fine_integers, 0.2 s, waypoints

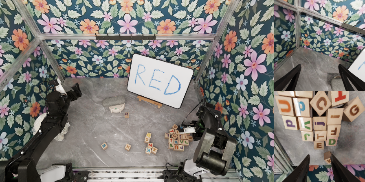R 212 -408 66, -2 0 -100, 100 -7 -2, 52. L 410 323 282, 98 11 -15, 15 -95 29, 93. Camera -117 -56 895, 63 -1 -78, -1 -100 0
21158,-40805,6635,-22847,-21313,233,5178,40987,32293,28186,22430,4614,19659,9260

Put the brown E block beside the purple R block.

21063,-40864,6138,-22879,-21318,235,5232,40985,32297,28202,22426,4614,19666,9260
